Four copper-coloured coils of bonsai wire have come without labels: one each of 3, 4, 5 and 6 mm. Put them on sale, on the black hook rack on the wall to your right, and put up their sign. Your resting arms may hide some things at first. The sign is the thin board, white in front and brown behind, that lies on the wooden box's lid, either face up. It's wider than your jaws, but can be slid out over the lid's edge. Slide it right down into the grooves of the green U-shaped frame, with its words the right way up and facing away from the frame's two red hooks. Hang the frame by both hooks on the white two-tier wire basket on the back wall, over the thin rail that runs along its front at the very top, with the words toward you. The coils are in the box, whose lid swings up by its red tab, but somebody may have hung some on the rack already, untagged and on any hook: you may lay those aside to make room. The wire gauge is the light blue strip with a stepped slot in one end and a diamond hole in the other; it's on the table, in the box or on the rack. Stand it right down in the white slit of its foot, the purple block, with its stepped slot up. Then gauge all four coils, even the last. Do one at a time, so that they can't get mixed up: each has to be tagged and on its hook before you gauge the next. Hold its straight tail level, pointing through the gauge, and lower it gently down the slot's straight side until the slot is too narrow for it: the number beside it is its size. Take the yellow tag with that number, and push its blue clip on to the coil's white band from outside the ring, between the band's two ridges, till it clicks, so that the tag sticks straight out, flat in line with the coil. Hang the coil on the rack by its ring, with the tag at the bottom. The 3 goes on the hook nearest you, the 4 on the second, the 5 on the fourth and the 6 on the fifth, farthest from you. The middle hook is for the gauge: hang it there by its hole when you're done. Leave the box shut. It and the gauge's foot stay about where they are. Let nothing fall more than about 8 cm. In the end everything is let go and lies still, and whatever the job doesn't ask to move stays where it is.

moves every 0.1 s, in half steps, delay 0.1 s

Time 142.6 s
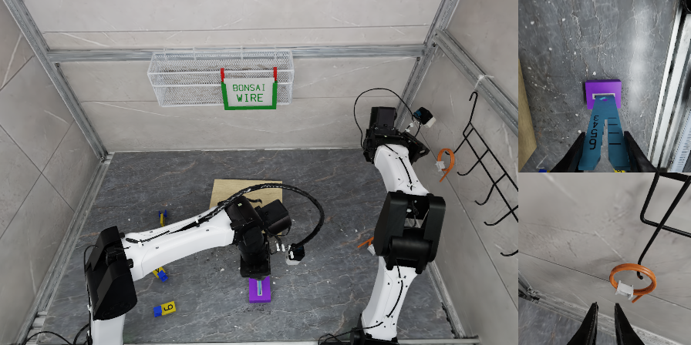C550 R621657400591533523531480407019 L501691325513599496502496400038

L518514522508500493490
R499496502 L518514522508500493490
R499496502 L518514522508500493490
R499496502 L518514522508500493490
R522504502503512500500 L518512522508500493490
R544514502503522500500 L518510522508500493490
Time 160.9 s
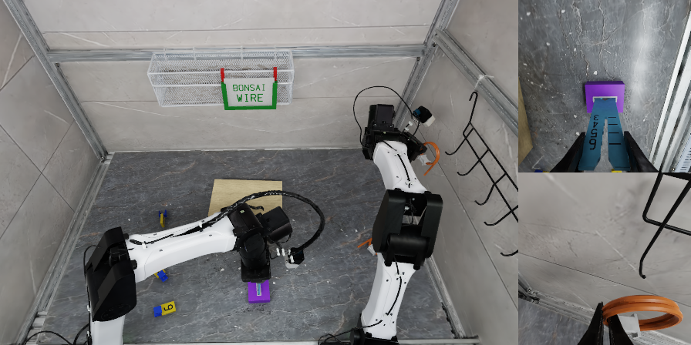C550 R621657401592534521529481406007 L500696324512599499506499400038

L497502498
L497506498
L498506499
L498506499
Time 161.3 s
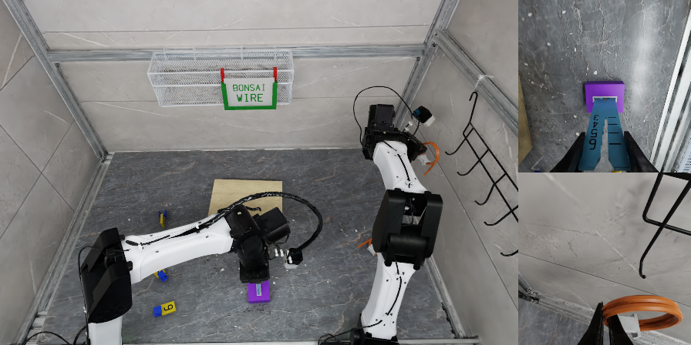C550 R621657401592534521529481406007 L500696324513599500506499400038

L500506497
L498506499
L498506499
L498506499
L501506498
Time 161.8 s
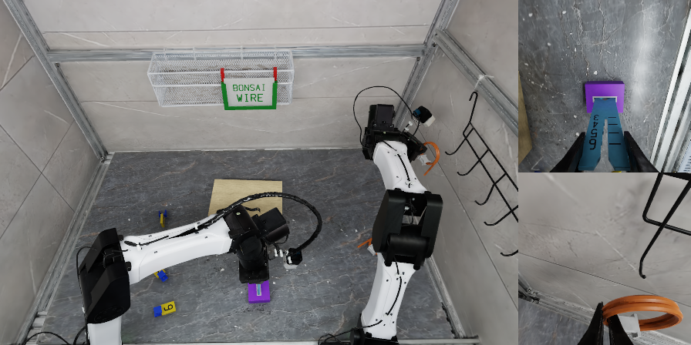C550 R621657401592534521529481406007 L500696324514599500506500400038

L501506498
L503506500
L502506501
L503506500
